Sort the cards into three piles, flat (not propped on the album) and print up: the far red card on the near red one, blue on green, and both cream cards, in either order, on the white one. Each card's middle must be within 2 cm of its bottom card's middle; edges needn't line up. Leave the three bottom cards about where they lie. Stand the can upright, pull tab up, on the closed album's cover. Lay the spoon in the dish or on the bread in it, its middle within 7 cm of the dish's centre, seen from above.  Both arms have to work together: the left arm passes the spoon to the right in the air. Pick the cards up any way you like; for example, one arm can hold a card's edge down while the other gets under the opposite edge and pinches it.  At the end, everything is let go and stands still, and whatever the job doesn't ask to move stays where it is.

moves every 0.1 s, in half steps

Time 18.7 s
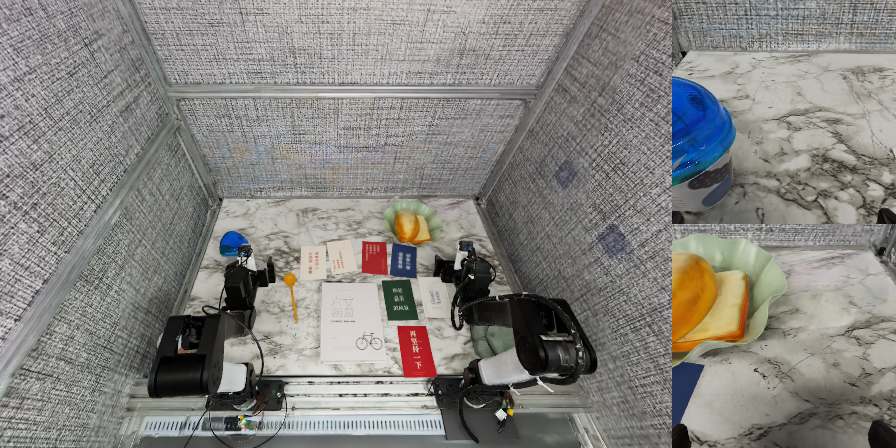C551 R599703377507538592600500492093 L436698374496532595600500505093

R474488491498494499460 L509500495488498498460
R447478482497488500460 L518500491477496496460
R432468475497484500470 L522494489471496497460
R429468470497484500491 L523492491467494496480
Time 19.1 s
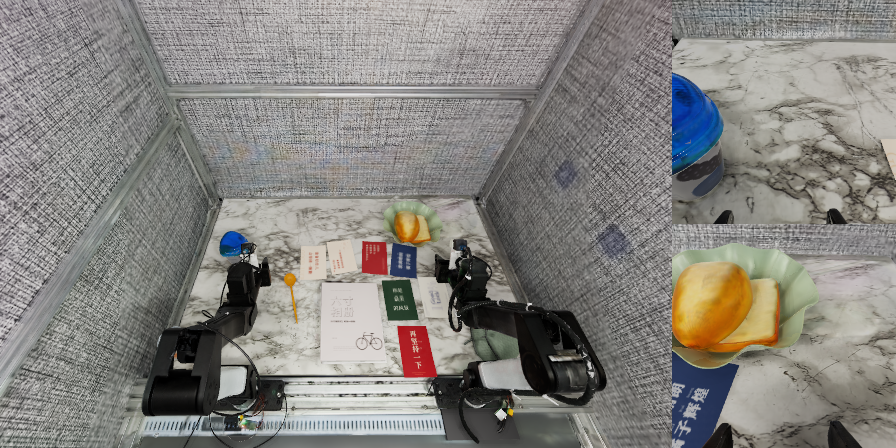C551 R591697375499537593600500501048 L439697373496539592600499504040

R433480465493488499495 L520510483460492495490
R436488465488490498500 L518522478457490495500
R436490465488490498500 L517524473456490497500
R436486468488490498500 L517520473456490497500
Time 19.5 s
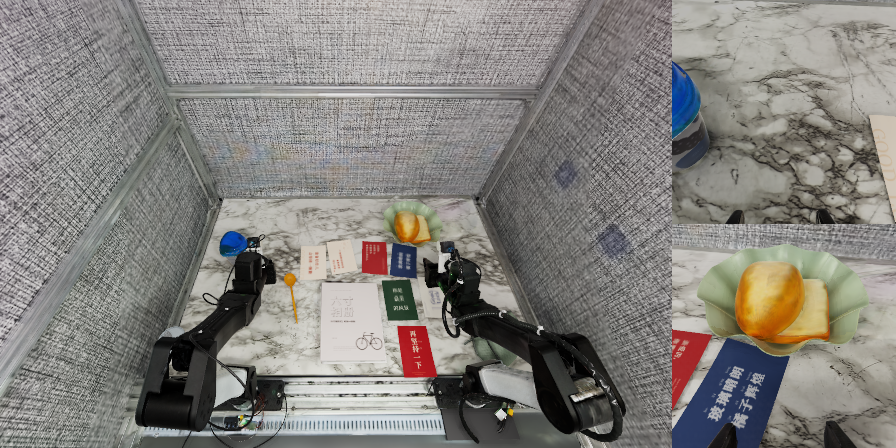C551 R578695370490540591599499511045 L443698371496556583600498506035

R439480473491490498500 L516514474459490497500
R437472476496490499500 L518512476461490496500
R434468476496490499500 L519518474459490497500
R437470476496490499500 L517524473457490498500
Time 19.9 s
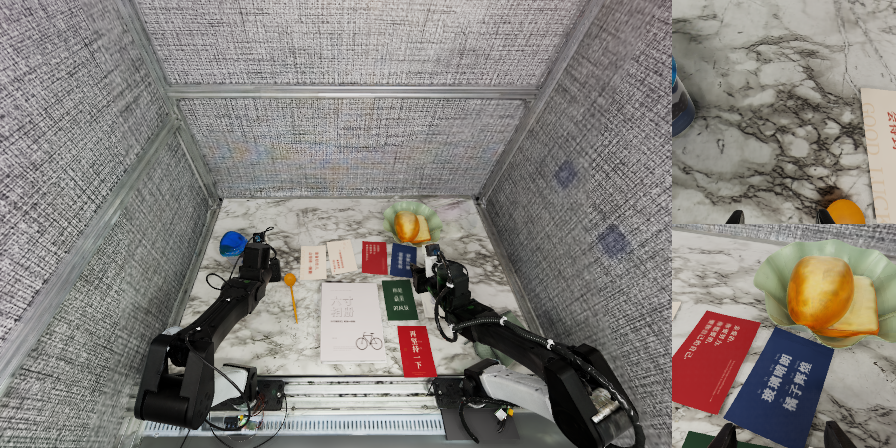C551 R565692365481544588598499522045 L448699369496570572600497509035

R434468476497490500500 L519524471457490498500
R434468476497492500500 L519522471457490498500
R435470478497492500500 L519520471460490498500
R435468478499492502500 L519520471459490500500
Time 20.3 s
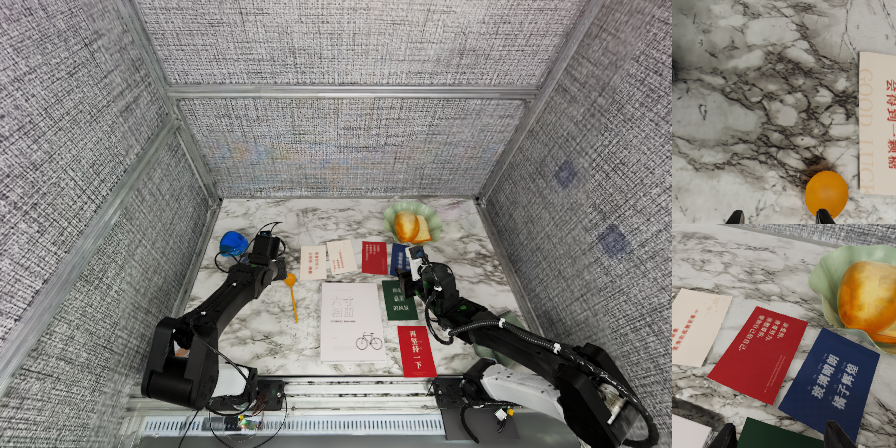C551 R554690360473546585595499531045 L451701367496581559599497511035

R434468479500492500500 L518520468457490498500
R434472479498490499500 L520518470460492498500
R431474479497490500500 L521518468459492497500
R431474479497490500500 L525520464457492495500
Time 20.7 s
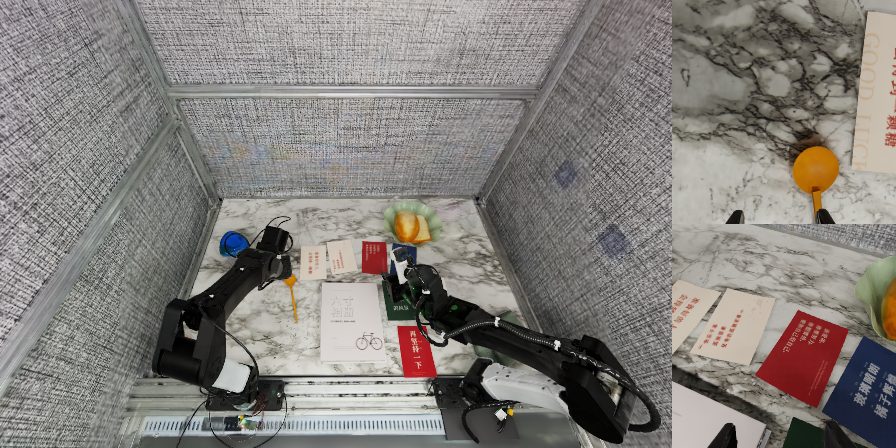C551 R540686355464547581591499541045 L455703365495591541599498516035

R433476478497490500500 L525518466459494497500
R430476478497490500500 L525520464459494497500
R427478478497490500500 L525522461456494497500
R429478480497490500500 L524522462456494497500
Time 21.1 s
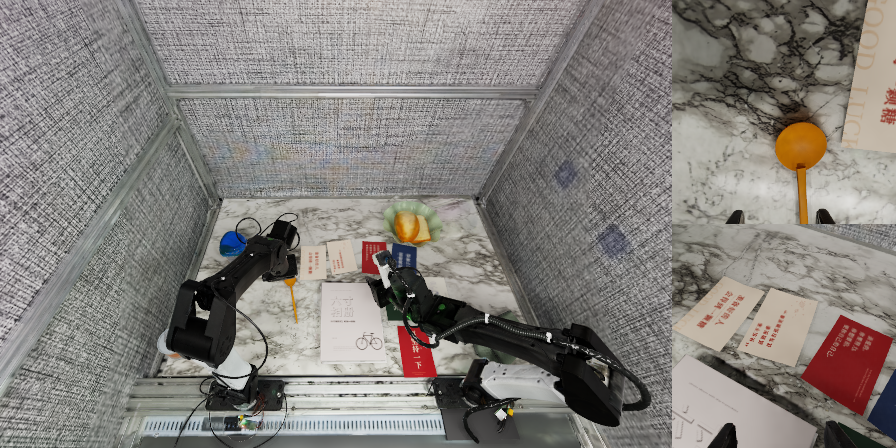C551 R527684350457549575587500550045 L459706363496597524598499518035

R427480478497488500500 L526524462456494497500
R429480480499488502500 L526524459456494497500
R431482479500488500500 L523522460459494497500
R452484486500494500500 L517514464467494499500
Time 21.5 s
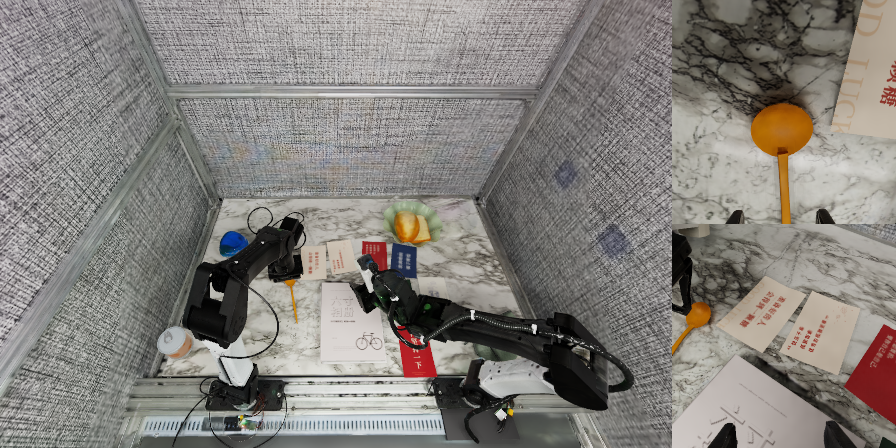C551 R515683346450551570582500558045 L463710360498600507598500520035

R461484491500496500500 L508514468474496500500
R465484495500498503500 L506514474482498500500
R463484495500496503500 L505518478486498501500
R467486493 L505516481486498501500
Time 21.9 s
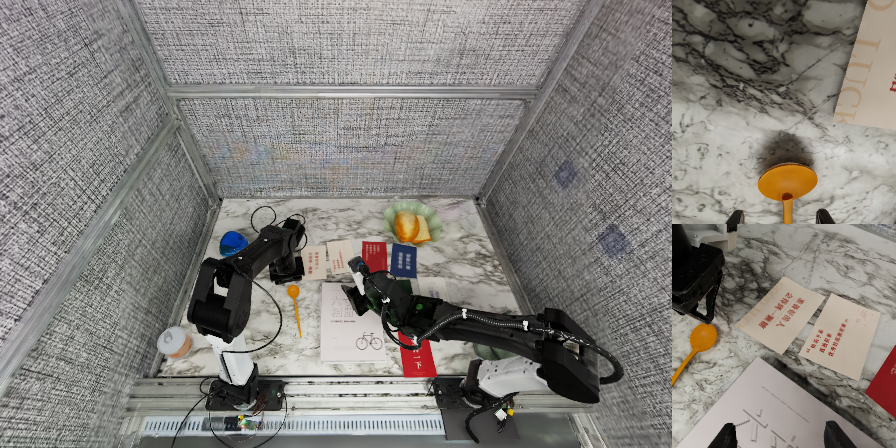C551 R510683344448552568580500561045 L464712359499600502598500521035

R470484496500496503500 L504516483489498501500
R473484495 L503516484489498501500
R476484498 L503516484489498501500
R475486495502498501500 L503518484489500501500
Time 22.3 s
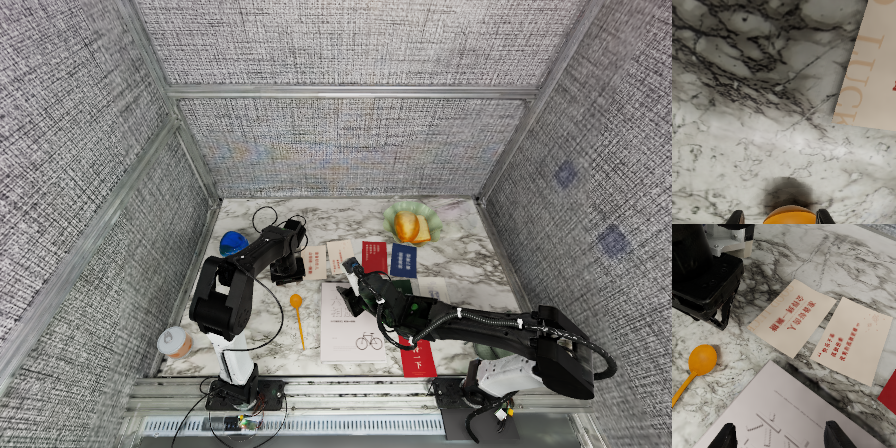C551 R507683343447552566578501562045 L465714358500600500598500522035

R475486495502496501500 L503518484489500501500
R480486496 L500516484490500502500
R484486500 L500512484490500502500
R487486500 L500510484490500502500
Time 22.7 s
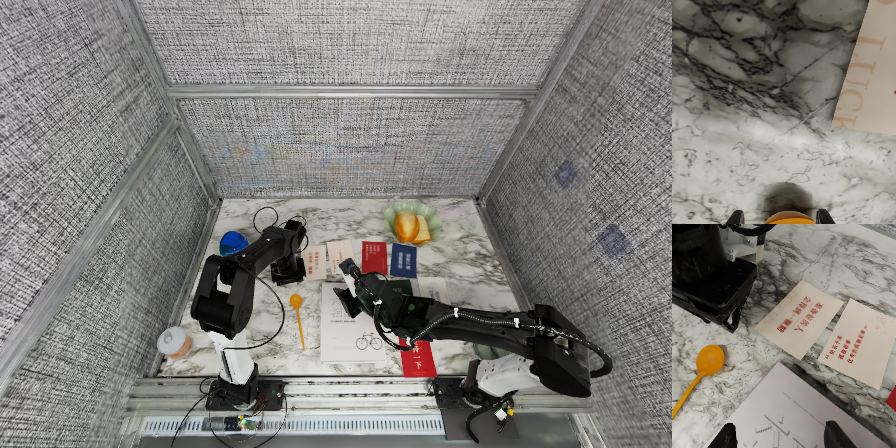C551 R505683342446552566577501563045 L465715359500600499598500522035

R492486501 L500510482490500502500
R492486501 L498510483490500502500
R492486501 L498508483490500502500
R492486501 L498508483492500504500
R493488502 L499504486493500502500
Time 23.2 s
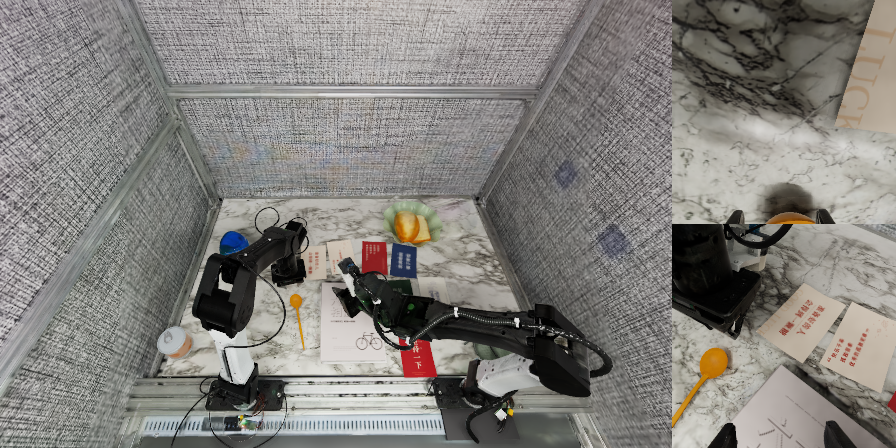C551 R504681342445552566577501564045 L465716358500600497598501521035

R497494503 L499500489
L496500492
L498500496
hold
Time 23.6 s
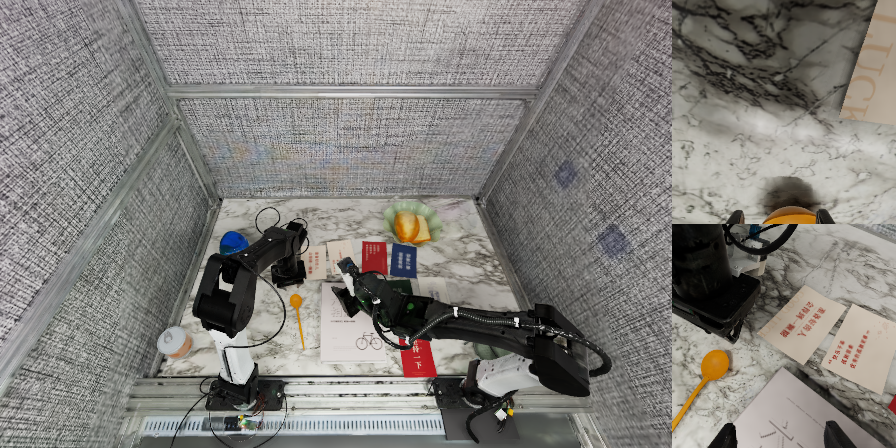C551 R504681342445552566577501564045 L465716356499600495598502521035

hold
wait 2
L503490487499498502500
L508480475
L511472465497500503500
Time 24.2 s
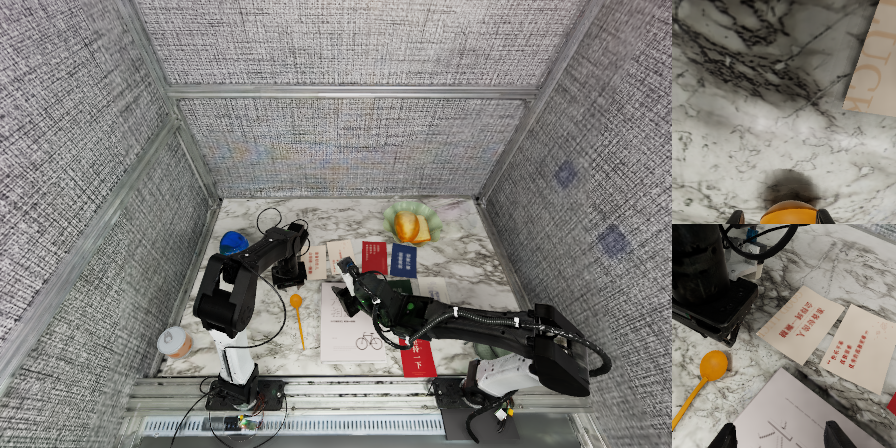C551 R504681343445552566577501563045 L466716354498600493598503522035

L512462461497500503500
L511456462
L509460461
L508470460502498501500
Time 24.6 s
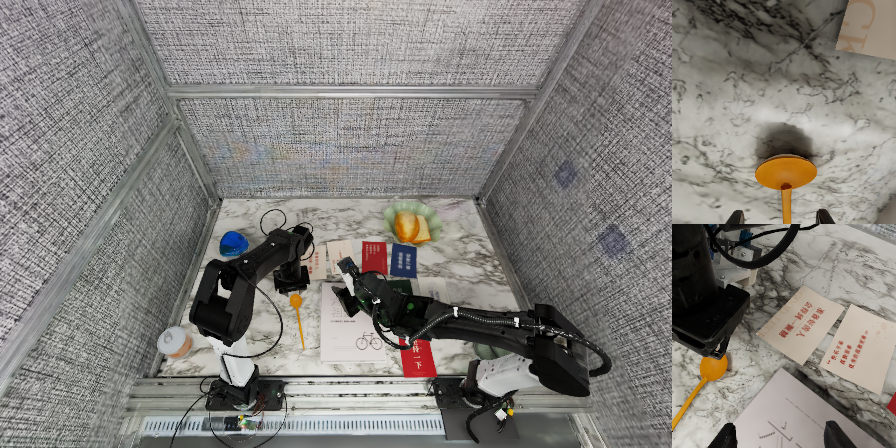C551 R504681343445552566577501563045 L468712348497600491598505521035

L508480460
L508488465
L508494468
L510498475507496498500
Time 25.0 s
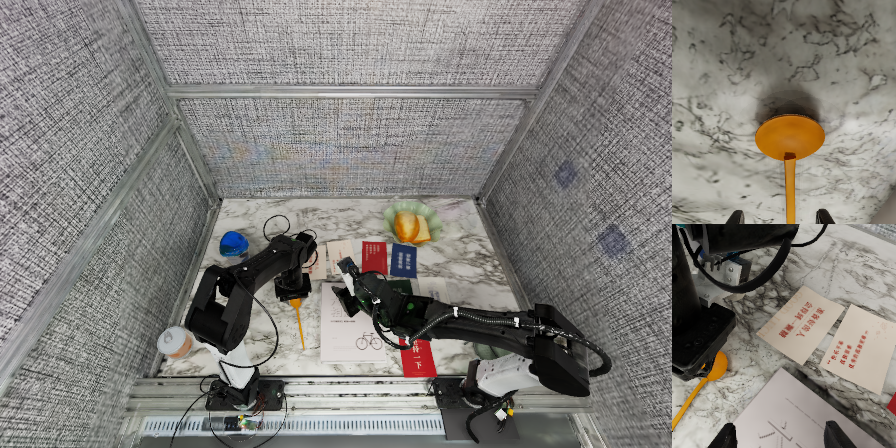C551 R504681343445552566577501563045 L469712342495599488598507521035

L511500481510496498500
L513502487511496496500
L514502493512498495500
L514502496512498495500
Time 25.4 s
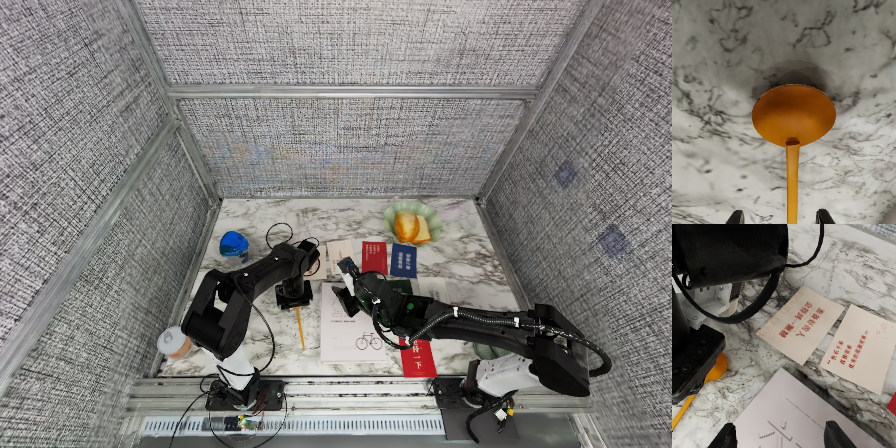C551 R504681343445552566577501563045 L470715337495599488597508522035

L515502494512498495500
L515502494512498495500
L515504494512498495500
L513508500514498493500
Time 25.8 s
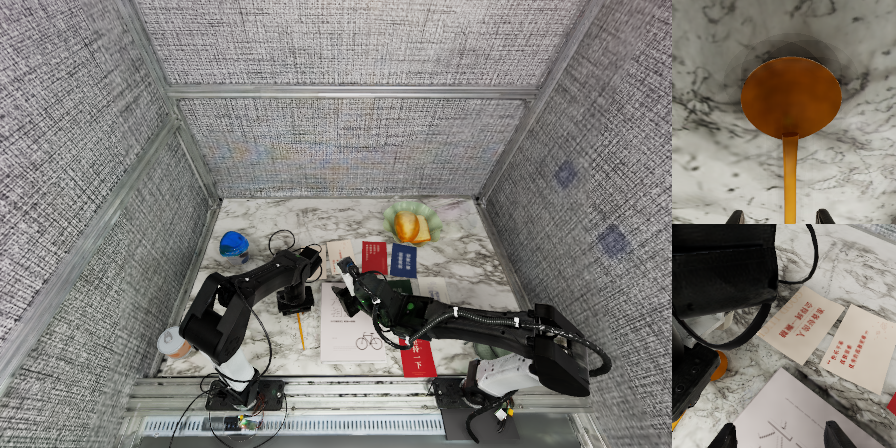C551 R504681343445552566577501563045 L471717334495599489597508522035

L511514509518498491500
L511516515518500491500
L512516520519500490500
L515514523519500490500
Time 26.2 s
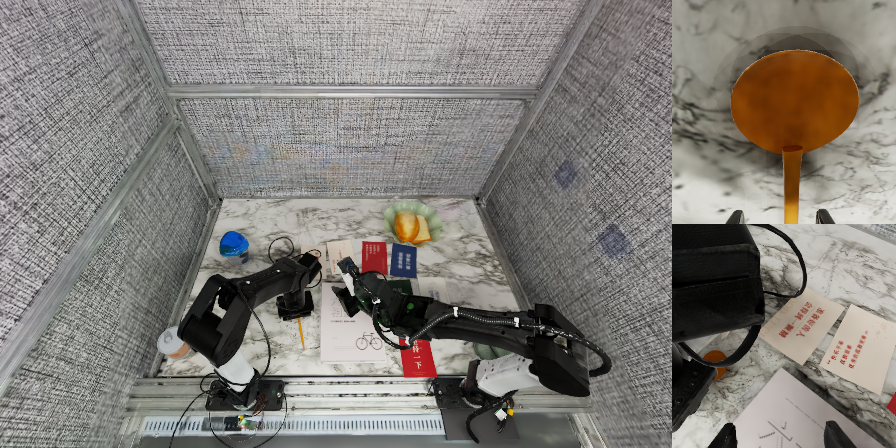C551 R504681343445552566577501563045 L471721333496600492597506523035

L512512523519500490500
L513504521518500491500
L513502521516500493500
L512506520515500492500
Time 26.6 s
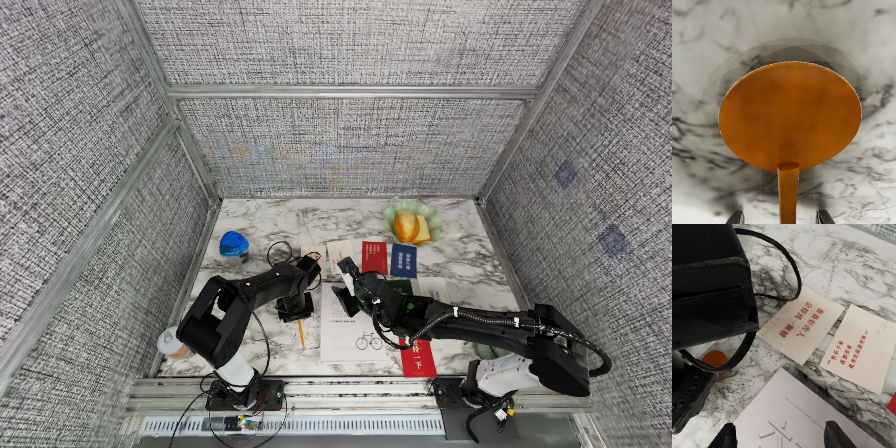C551 R504681343445552566577501563045 L471724333498600495597503524035

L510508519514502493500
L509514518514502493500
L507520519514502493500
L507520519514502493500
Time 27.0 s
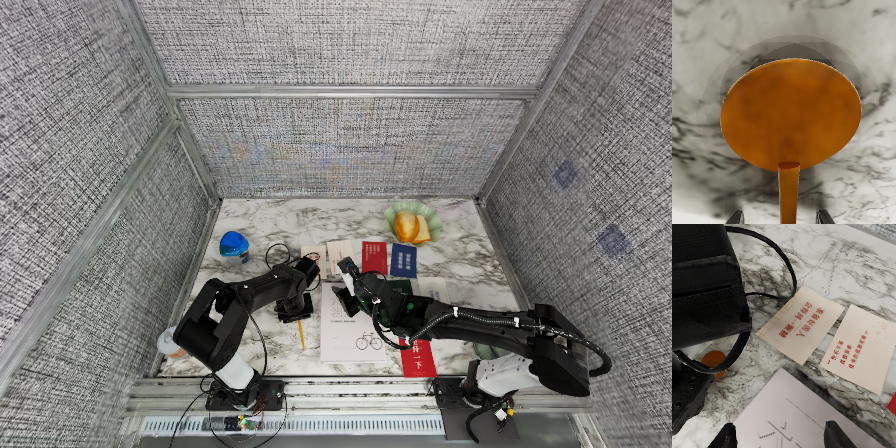C551 R504681343445552566577501563045 L471724333499600498597501524035

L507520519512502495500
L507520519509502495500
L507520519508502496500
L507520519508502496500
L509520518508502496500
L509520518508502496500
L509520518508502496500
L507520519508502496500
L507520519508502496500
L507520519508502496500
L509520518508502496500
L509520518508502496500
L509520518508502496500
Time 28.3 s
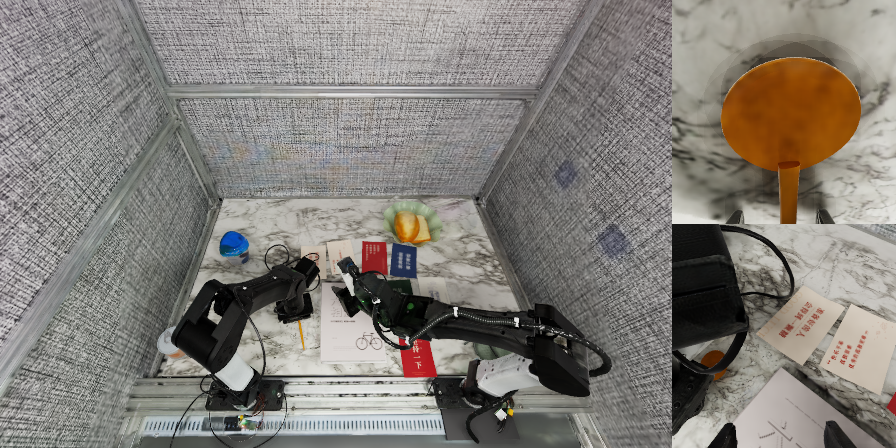C551 R504681343445552566577501563045 L471724333500600499597500524035

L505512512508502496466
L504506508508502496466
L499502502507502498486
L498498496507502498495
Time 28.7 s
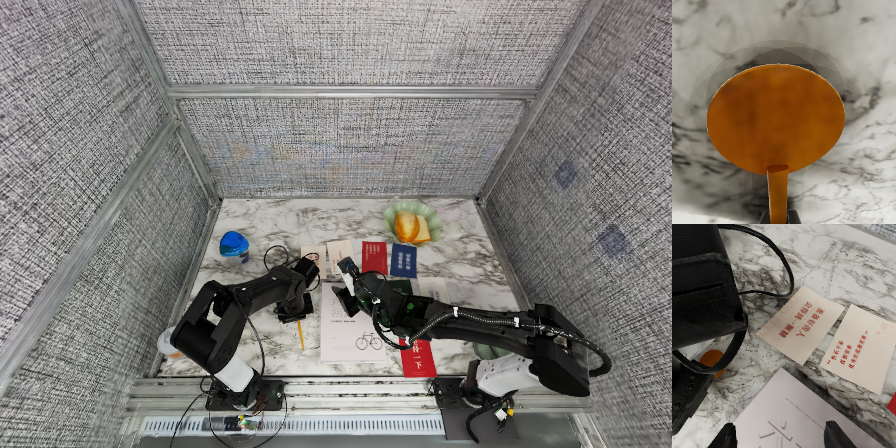C551 R504681343445552566577501563045 L471724333501600501597499524006

L498476496499500502495
L497454497492500506495
L501426506487498510495
L504410514485496508495
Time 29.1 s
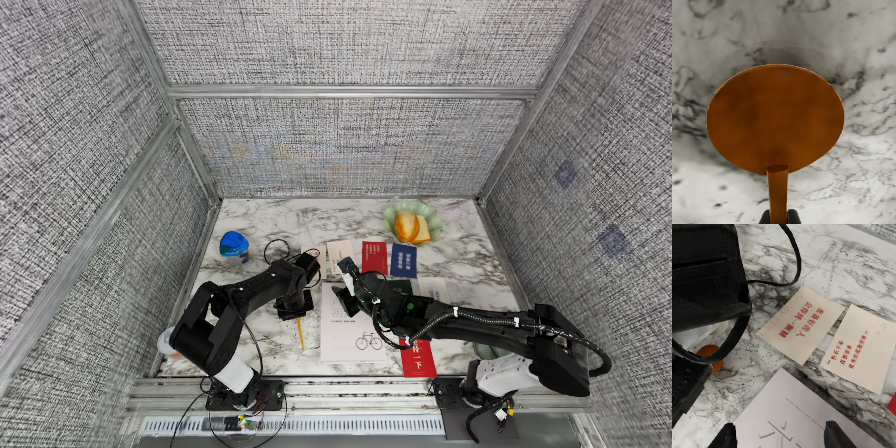C551 R504681343445552566577501563045 L472717334499600497597501524006

L505412522488490508495
L502420525489484507495
L504430527492482506495
L506434539497476503495
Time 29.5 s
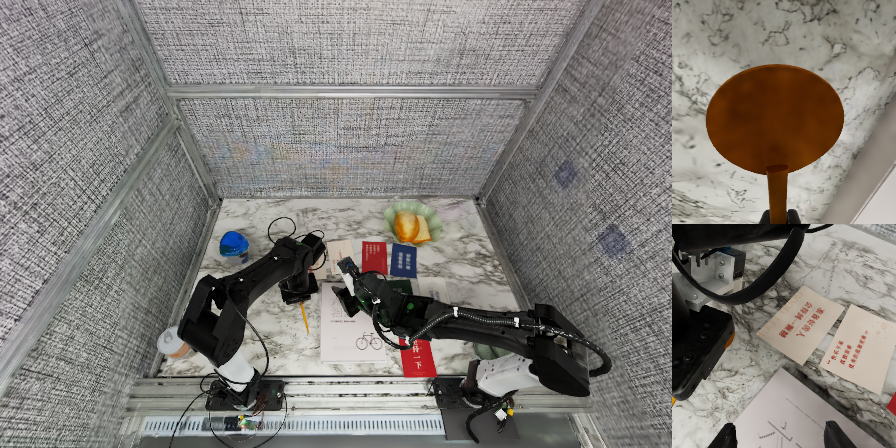C551 R504681343445552566577501563045 L475706340498600494595504530006

L509438549500472503495
L512440557503470500495
L516442565506468499495
L516446565506468499495
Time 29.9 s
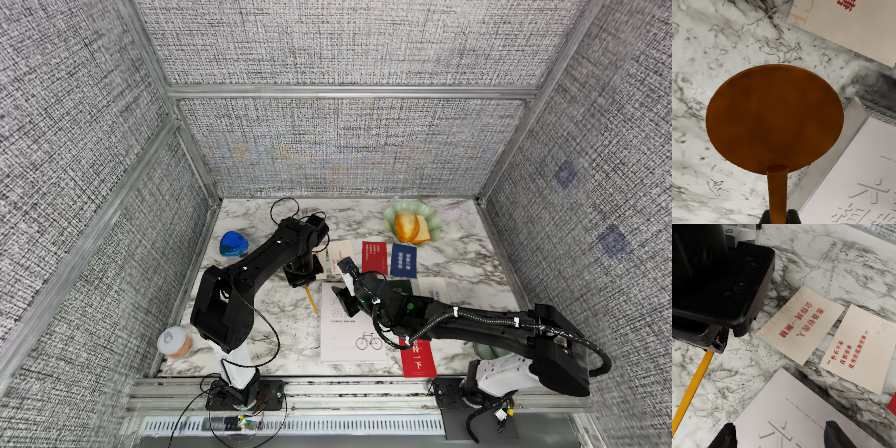C551 R504681343445552566577501563045 L478697350499600496591502542006

L516448568506466499495
R490508512 L518456572506466499495
R482516522 L516462571507466498495
R474518528 L514470564506468499495
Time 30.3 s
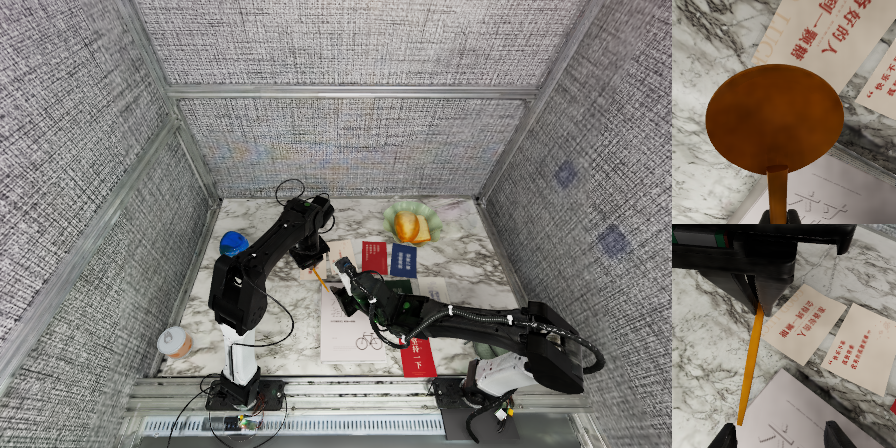C551 R502683344446553566578500563045 L483691362501600500583499556006

R478512523 L507478548504474501495
R477506525 L498484527503482500495
R475502524502498507500 L491490511502488501495
R474506525501498506500 L489490504502492501495
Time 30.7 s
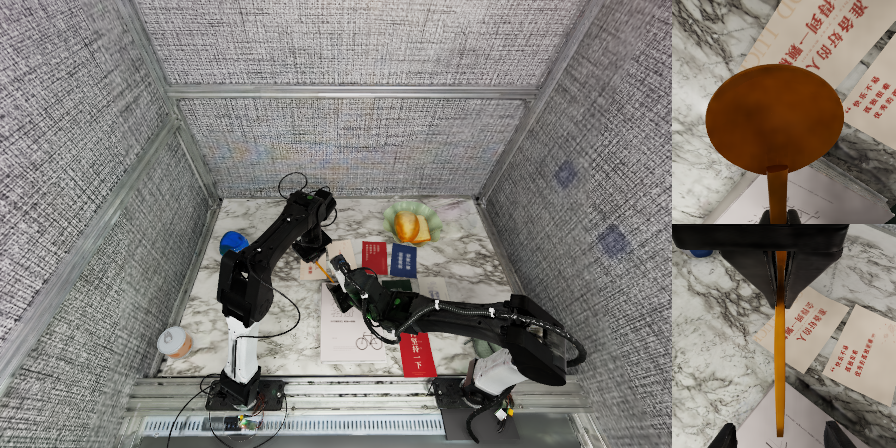C551 R500686347447553566578500563045 L484690366501600500578499562006

R478506521 L492490506
R482504516 L494490508
R485504511502496504500 L494490508
R485506511502496504500 L495490509
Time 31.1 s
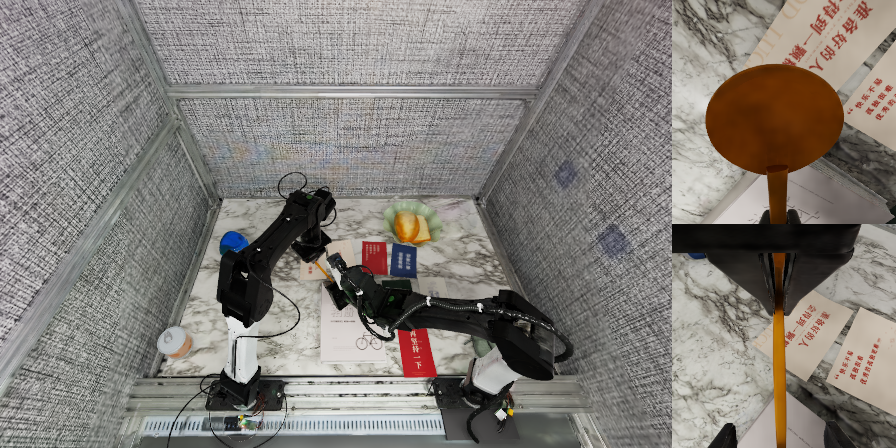C551 R497688350447553566578501562045 L484690366501600500577499564006

R485508511 L496490507
R485508511 L498492506
R490502509 L497498503
R492496506
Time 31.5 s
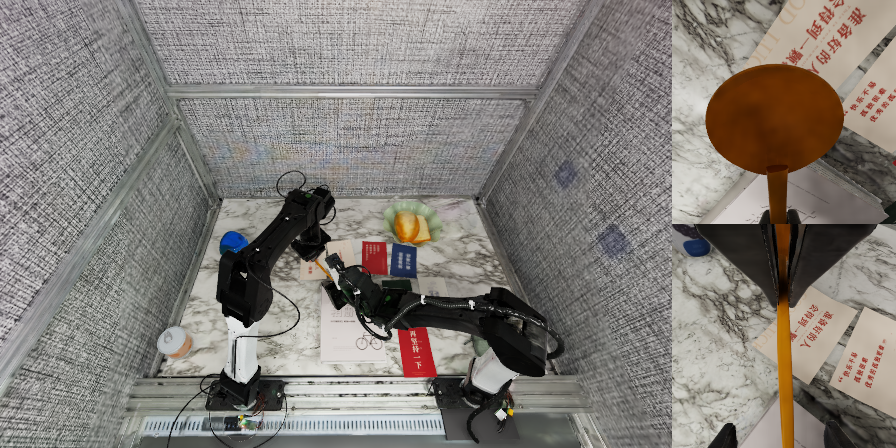C551 R496691351447553566578501563045 L484689367501600501577498564006

R493494505
R495494503
R495496503
R496496502
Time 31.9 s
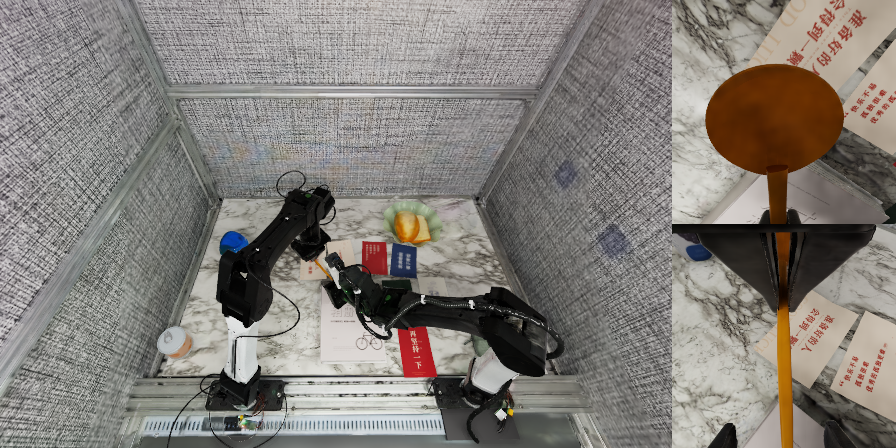C551 R496690352446552566577501563045 L484689367501600502577498564006

hold
hold
hold
hold
hold
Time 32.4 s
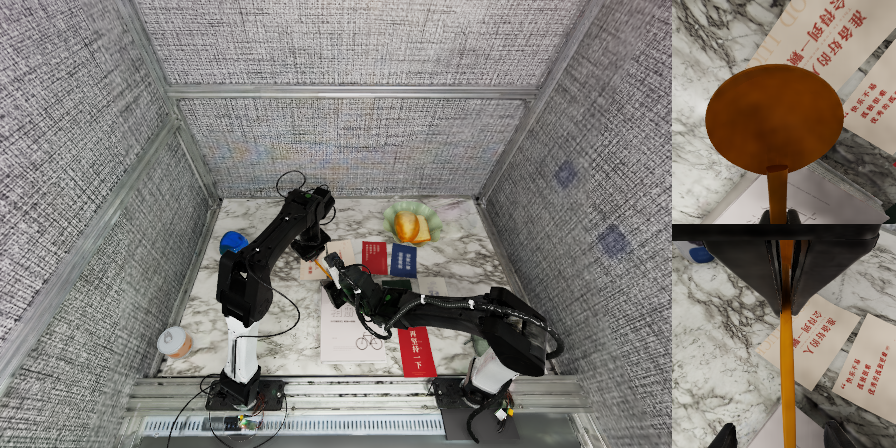C551 R495690352445552565577502564045 L483689367501600502577498564006

R503502503500500500460
R505502504500500500460
R505502504500500500474
R501502498500500500495
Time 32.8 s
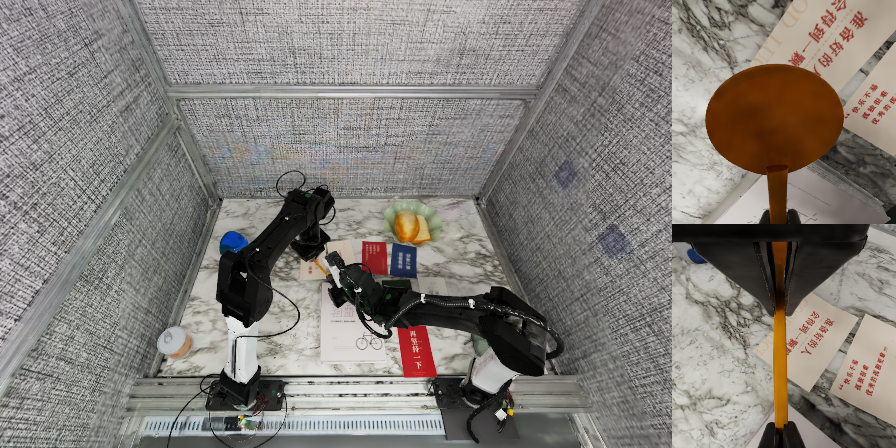C551 R496690352445552565577502564004 L483689367500600501577499564006

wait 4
L503500500500502500535
L503500500500500500535
L501500498500500500524
R503504500
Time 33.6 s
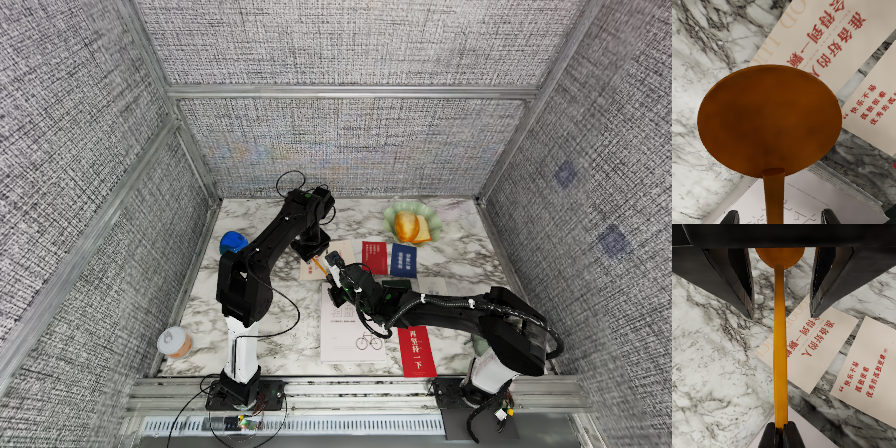C551 R495689352445551566577502564004 L483689367501600502577498564040

R504504498
R504504498
R504504498 L496476502503500500500
R503504500 L493452505505500497500
R511518506 L494436513514500493500
R518530513500502497496 L493430518520500488500
R542520527497506497496 L493454515520500485500
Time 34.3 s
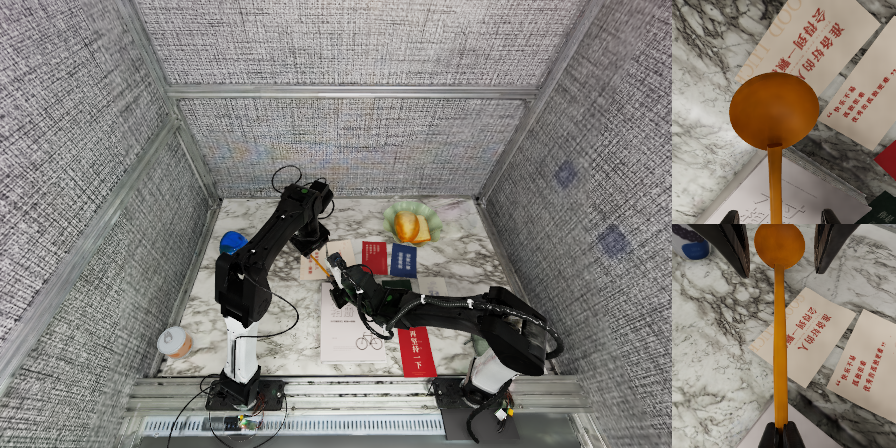C551 R498692353446552566578501563004 L483683369503600507576493564040

R559502541494510498496 L500468516523500482500
R570482548494512498496 L507486516524502481500
R551476529496508499496 L512492517520502485500
R555476522496506499496 L514494524523502482500
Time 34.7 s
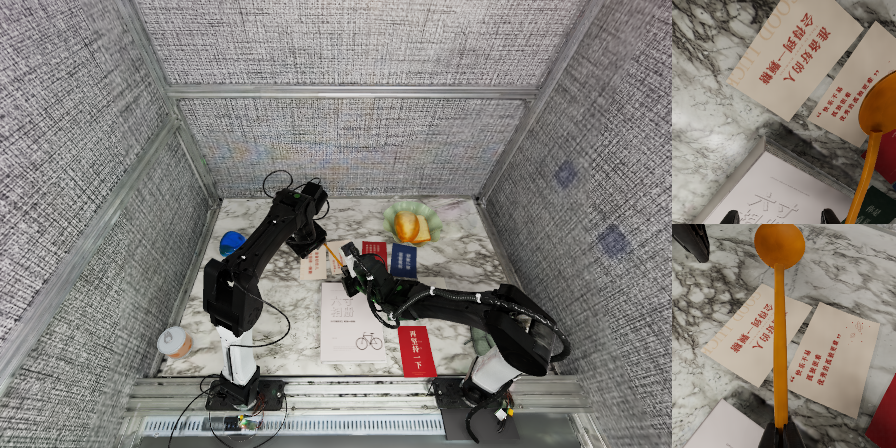C551 R508691361452554569583502556004 L483683369509599514575484564040

R560482524493506496496 L515492528527502481500
R574486530489510494496 L514494527528500479500
R560488524491508495496 L514486527525500482500
R557488522491506495496 L516486531525500482500
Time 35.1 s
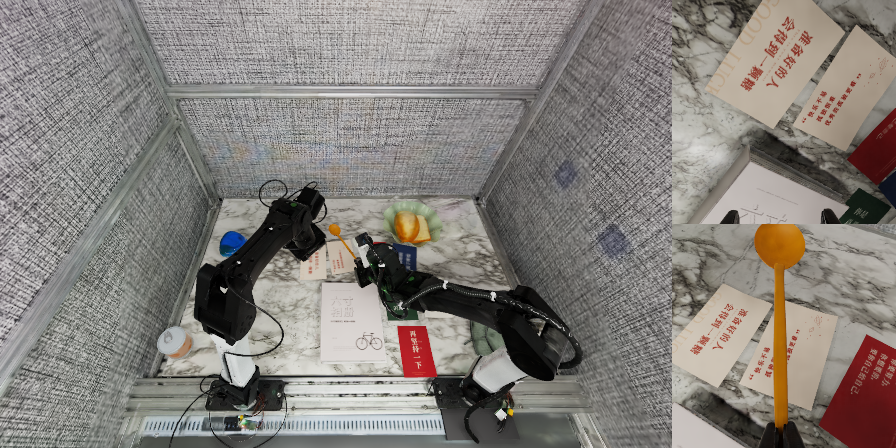C551 R518690367458557571587503549004 L484685371515597521574475562040

R558486525491506495496 L517490533527500481500
R568482531491508495496 L514496530528500479500
R554478526494506498496 L513488529525500482500
R549472528496506499496 L516484534528500482500
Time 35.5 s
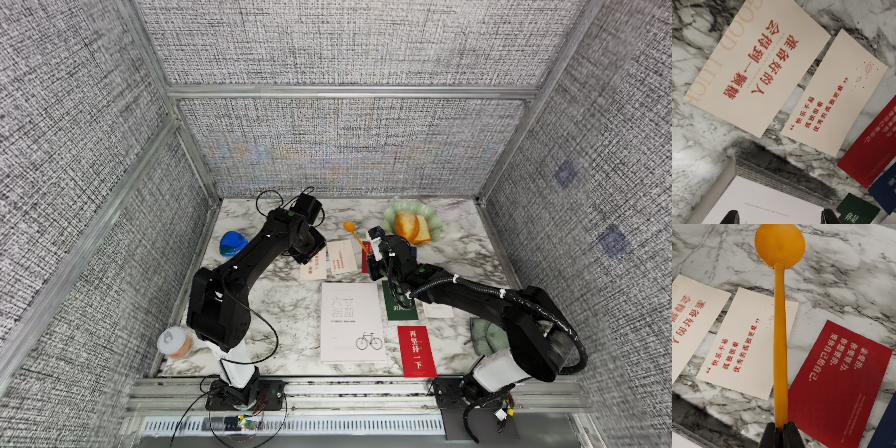C551 R528691371464561571590502543004 L485688371520594527573468561040

R553470531496506499496 L519486537529500480500
R565468538496508499496 L517494533531500479500
R551470529497506500496 L514486530527500481500
R549472528497506500496 L516482534528498479500
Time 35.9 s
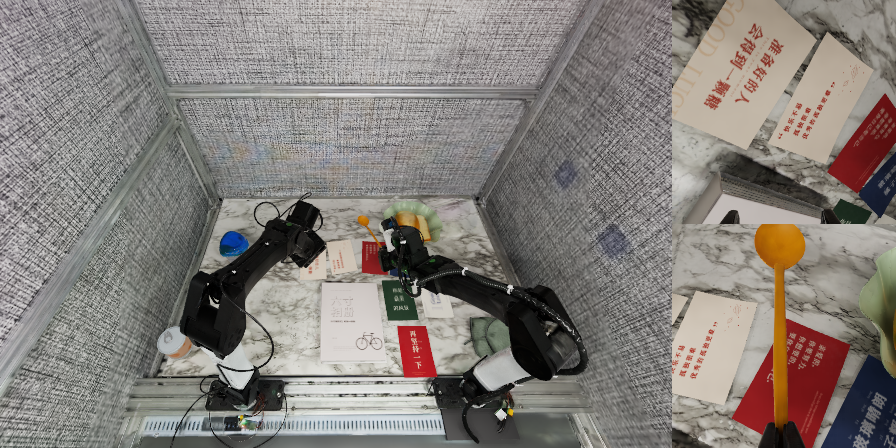C551 R539691378471564571593502536004 L486692373526590535571458557040

R551474529496506499496 L519480539531498479500
R562472538493508499496 L519488537532498477500
R551474532496506499496 L516484534527498481500
R550484531494506498496 L517482535528498479500
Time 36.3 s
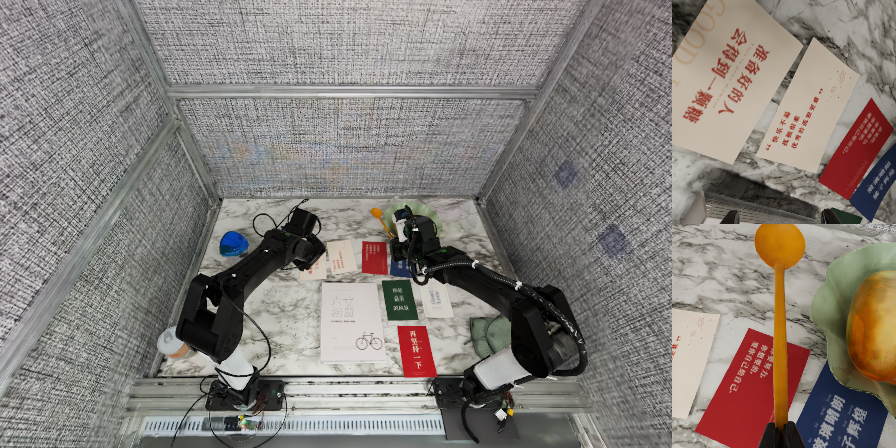C551 R549687384476565572596503529004 L487695375530586542568450554040

R551498529490504497496 L518478538532500477500
R563500537487506497496 L517486535533500476500
R551498529491506498496 L516480534528500479500
R548498527491506498496 L519474539531498479500
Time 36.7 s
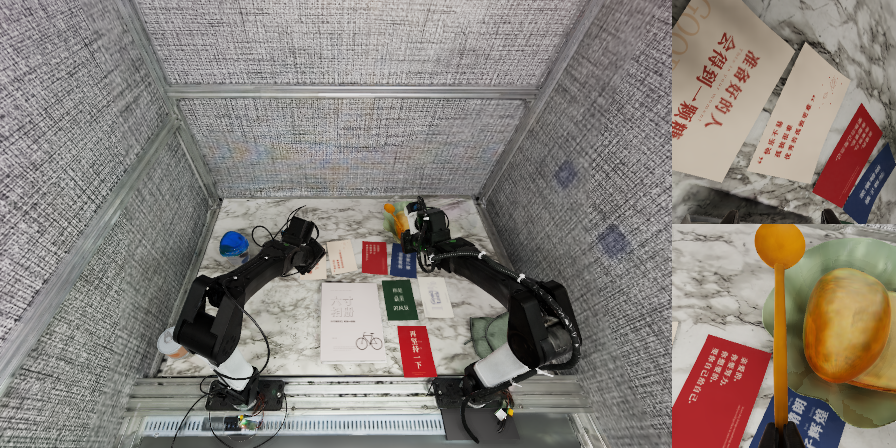C551 R560688389481567571597503523004 L488699376535580548564442550040

R549502528490506497496 L520474542533498476500
R560502540490508497496 L519484537533498476500
R553500531491506498496 L516478534529500480500
R551502529491506498496 L519474539532500477500
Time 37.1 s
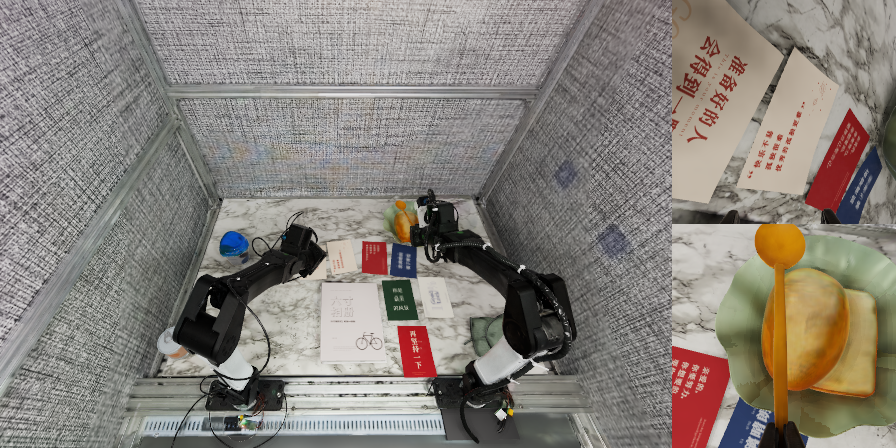C551 R569688395487570571599502517004 L489702378539575554560435546040

R553504531488506498496 L520478542535500477500
R562506541488508498496 L518492538533500476500
R551506529491506498496 L516490534527500481500
R549516525491506498496 L519496537528500479500
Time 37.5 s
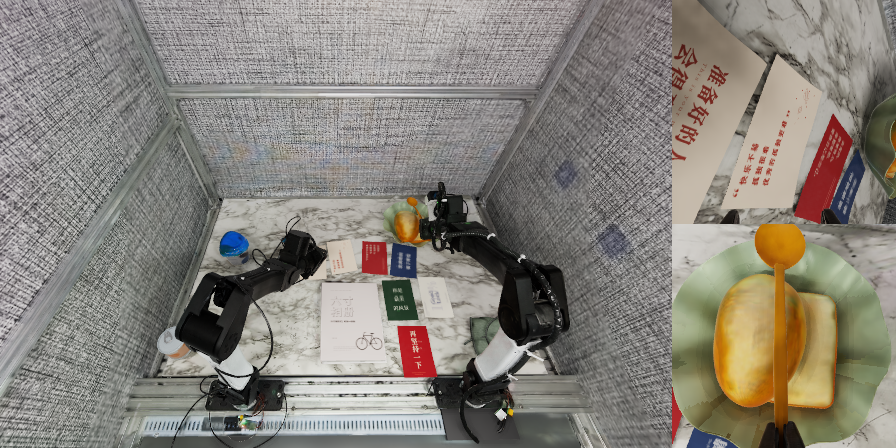C551 R579690401493572569600501510004 L491704380545565562555426539040

R546524526488504498496 L519500537531500479500
R547524531490506499496 L516508534529500480500
R536534522493504499496 L516512531527500481500
R516538508 L516500534528500482500
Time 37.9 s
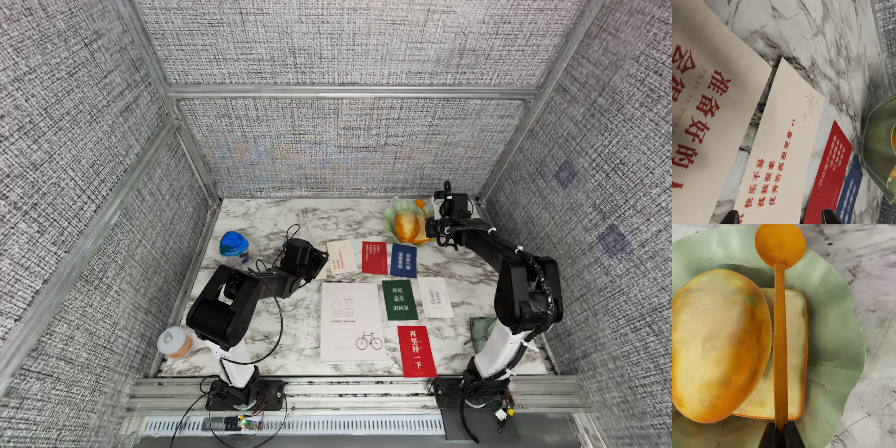C551 R587695405497575566600500505004 L492711382547559566550421534040

R499538504 L514492533528500482500
R495532503 L511484527524500484500
R495530503 L509482523521500487500
R495526503 L508482522516500490500
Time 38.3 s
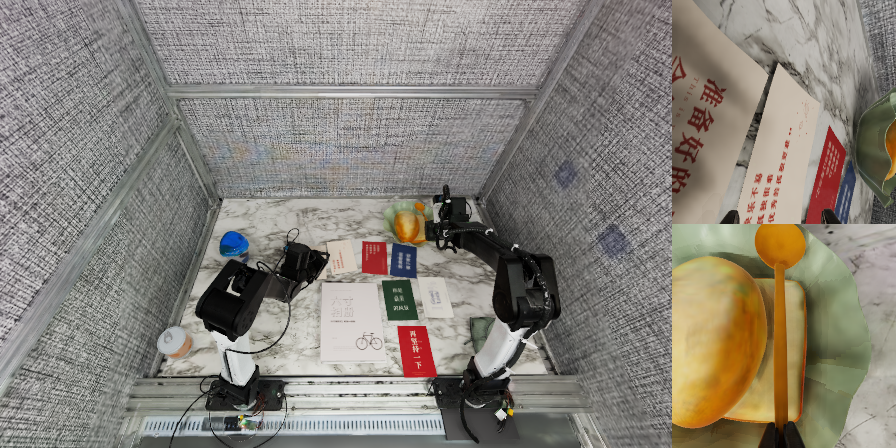C551 R587699405497575566600500505004 L493713384549552569547417529040

R495524503 L506486518513502490500
R495526503 L504492514511502493500
R495526503 L504496514511502493500
R496526502 L504498511509500495500
